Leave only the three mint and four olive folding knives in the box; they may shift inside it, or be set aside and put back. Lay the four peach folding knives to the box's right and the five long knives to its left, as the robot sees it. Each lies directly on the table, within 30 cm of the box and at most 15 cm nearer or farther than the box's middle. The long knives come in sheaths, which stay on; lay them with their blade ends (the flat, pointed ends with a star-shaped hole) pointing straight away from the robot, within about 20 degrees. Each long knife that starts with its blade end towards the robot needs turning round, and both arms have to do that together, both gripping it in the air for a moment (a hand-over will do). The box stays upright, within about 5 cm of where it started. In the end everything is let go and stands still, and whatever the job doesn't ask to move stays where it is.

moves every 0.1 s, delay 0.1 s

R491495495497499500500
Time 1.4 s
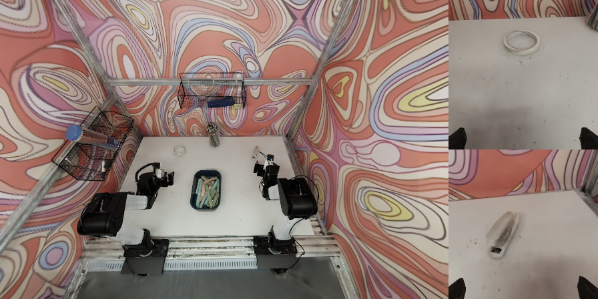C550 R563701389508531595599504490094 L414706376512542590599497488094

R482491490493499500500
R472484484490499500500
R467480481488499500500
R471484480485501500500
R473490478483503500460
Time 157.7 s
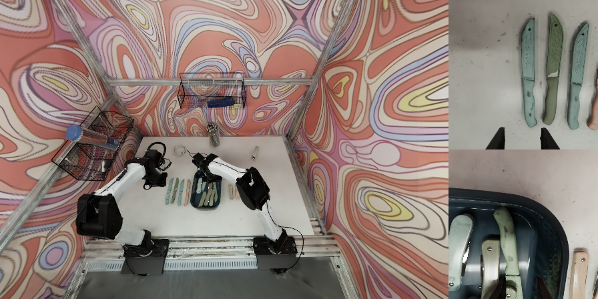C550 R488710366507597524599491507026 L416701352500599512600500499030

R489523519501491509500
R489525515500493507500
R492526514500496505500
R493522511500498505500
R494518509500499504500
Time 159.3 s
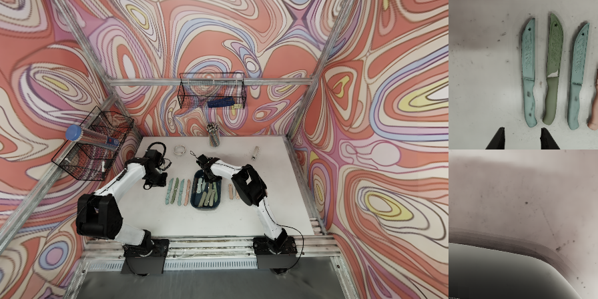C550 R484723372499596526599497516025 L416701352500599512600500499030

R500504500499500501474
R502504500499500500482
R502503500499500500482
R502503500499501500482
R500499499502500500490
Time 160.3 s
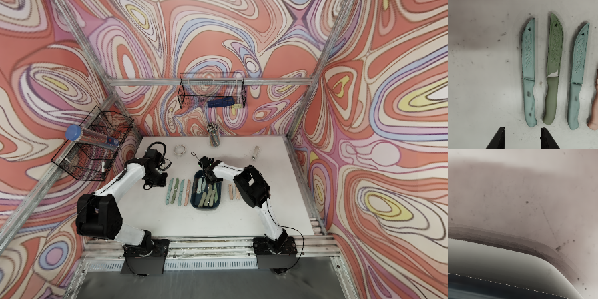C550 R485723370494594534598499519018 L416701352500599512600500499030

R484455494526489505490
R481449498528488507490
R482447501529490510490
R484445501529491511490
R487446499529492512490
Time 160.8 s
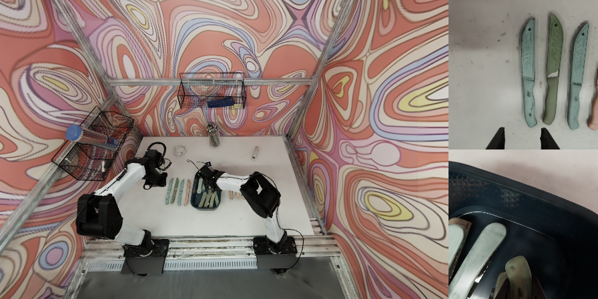C550 R482715364483583553594499533018 L416701352500599512600500499030

R488446498528493513490
R490449499525493514490
R491451500521493514490
R492457503514491517490
R491461505508488519490
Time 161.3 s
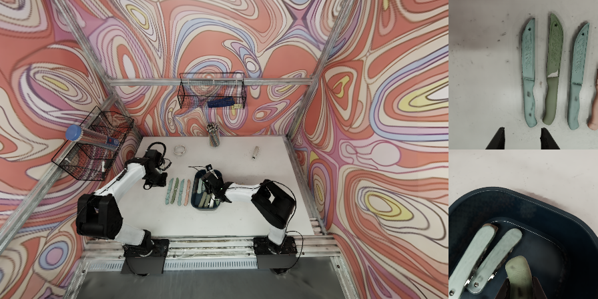C550 R482707361467567567591502542018 L416701352500599512600500499030

R488462504504485522490
R488463505501484524490
R486462502500482525490
R483461500500480527490
R482461499500479527490
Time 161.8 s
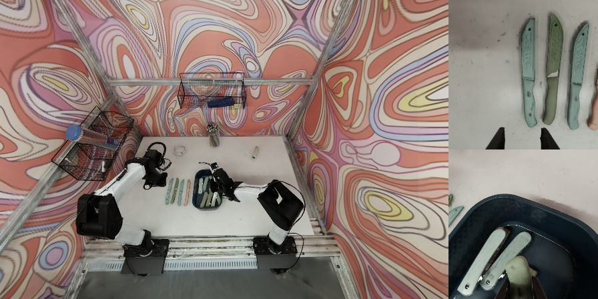C550 R483706362445563555581524553018 L416701352500599512600500499030

R482460498500479527490
R482460498502481524490
R483463496503484521490
R484467495504487516490
R486470496504491512490
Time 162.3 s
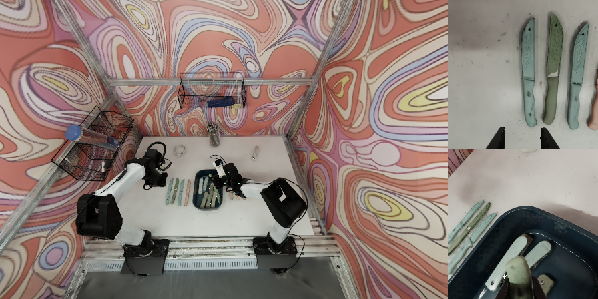C550 R482701362425552541565543563018 L416701352500599512600500499030

R487466497504494509490
R488460498505496507490
R489444499505497506490
R489427499505497506490
R489429501507498508490
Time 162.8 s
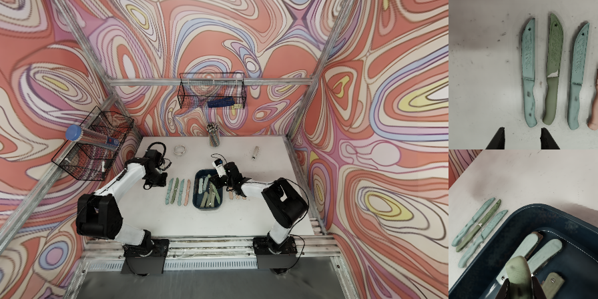C550 R481696361423552538562546564018 L416701352500599512600500499030

R491436499506498507490
R493453495503498505490
R493464495502498504490
R493463496504498505490
R492463497505498506490
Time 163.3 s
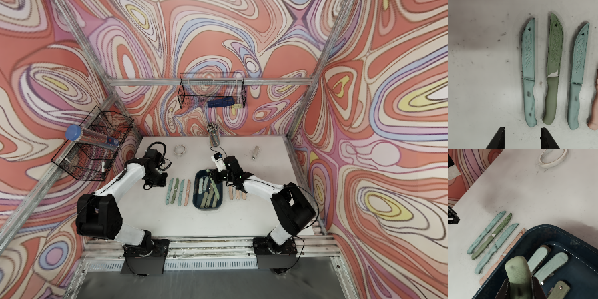C550 R481688362423551538562546564018 L416701352500599512600500499030

R491462498506498507490
R491461499507498507490
R491460499507498507490
R492465500506498507490
R494477499504498505490
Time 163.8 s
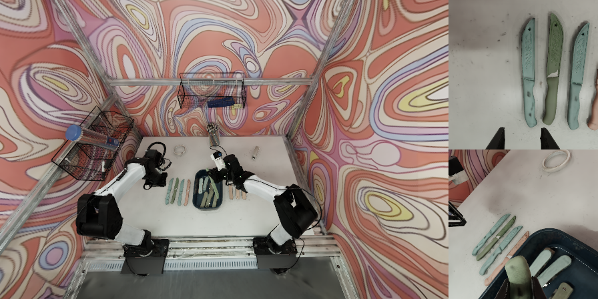C550 R479680361420546539559545567018 L416701352500599512600500499030

R497494499
R499503500
R499503500
R500503501
R500503501
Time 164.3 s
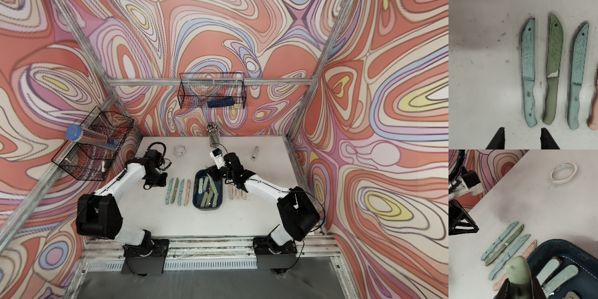C550 R479678361419544539557546568018 L416701352500599512600500499030

R500503501
R500503501
R500504501
R500504501
R500505500
R501504500
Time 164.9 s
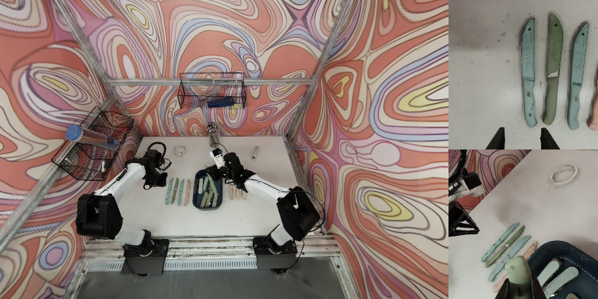C550 R478678361419543539557546568018 L416701352500599512600500499030

R501503500
R501502500
R501502500
R499503499494501501490 L504496500503502498500
R498503499489501502490 L508493500506504496500
R496503498482501504490 L513488500511507494500
R495500498478501505490 L518482501515509491500
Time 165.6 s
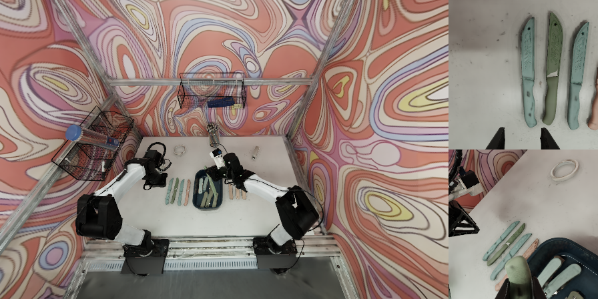C550 R478680361418545536557551564018 L417701351502599514600498498030

R494497497475501506490 L521477503518511490512
R495497496473501506490 L523476505519512489512
R496498495471502506490 L525478505519513489507
R496499494470502505490 L526478505519514488500
R497499492469502505490 L527477506519515488500
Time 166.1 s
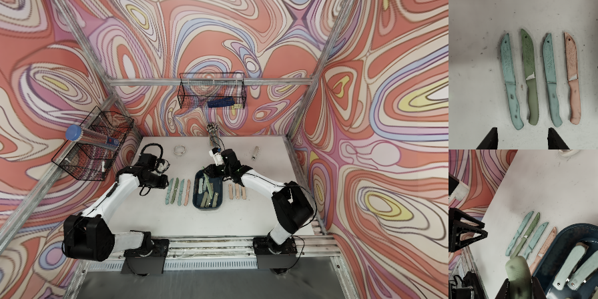C550 R474679360415548523553572545018 L422694350515593532598489486042

R497497492469502504490 L527475507520515488500
R498497492469502504490 L528475507520515488500
R499496492469502504490 L528474506521515488500
R499496492469502503490 L528473506521515487500
R500495492469502503490 L528472506522515487500
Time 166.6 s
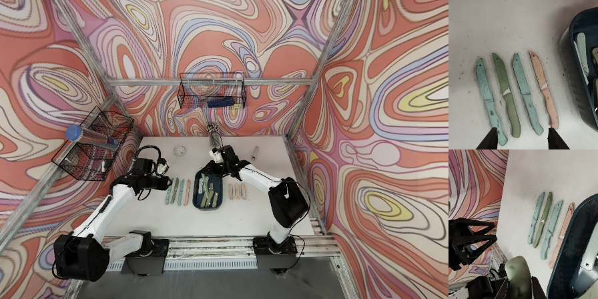C550 R472678358413548509549586516018 L429688350532583546593481470042

R500493492469502502490 L528471507522515487500
R500493491469502502490 L528470506522515488500
R501492491468502502490 L528469506523515488500
R501492491468502501490 L529468506524515488500
R502492491468502501490 L529467505524515487500
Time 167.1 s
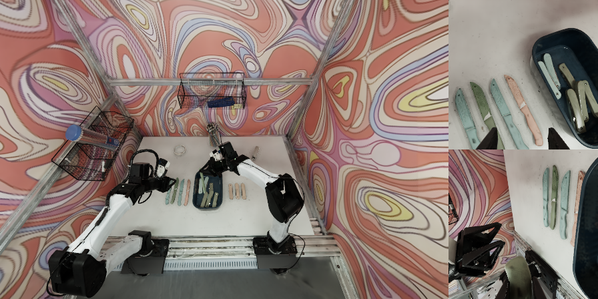C550 R471676357411546495546587484018 L437682350548567556586477454042

R502491491468502501490 L529465505524515487500
R502490491467502501490 L528463504524515487500
R502489492467502500490 L528463503525515487500
R503488492467502500490 L528462502525515487500
R504487492467502500490 L528462501525515487500
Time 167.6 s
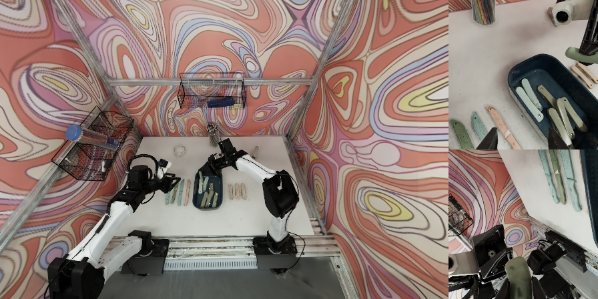C550 R470673356410541483544578454018 L444676351564548561575478438042

R504487491467502499490 L527460501525515487500
R504486492467502499490 L527459500525515487500
R504485493467502499490 L526458498526515487500
R505485493466501499490 L526459497525515486500
R505484494466501499490 L525460497525515486500
